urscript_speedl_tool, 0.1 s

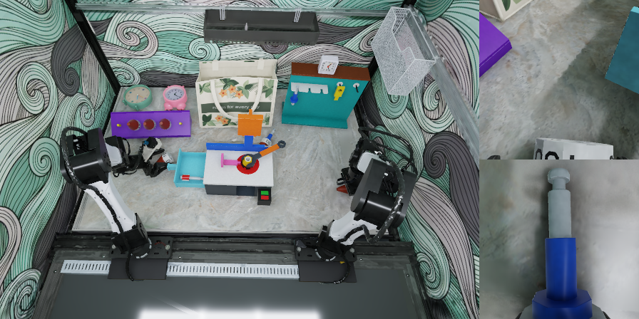R 435 905 415, 25 97 5, 15 1 -99, 44. L -290 905 543, 76 46 46, 52 0 -86, 74. Camera 931, 1 86 51, 100 -1 0

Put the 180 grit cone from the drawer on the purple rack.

speedl(in_tool([0.000, 0.000, 0.000, 0.00, 0.00, 0.00]), a=5) # right
rq_move(255) # right
speedl(in_tool([-0.054, 0.016, 0.007, -0.04, 0.15, -0.16]), a=5) # left
rq_move(56) # left
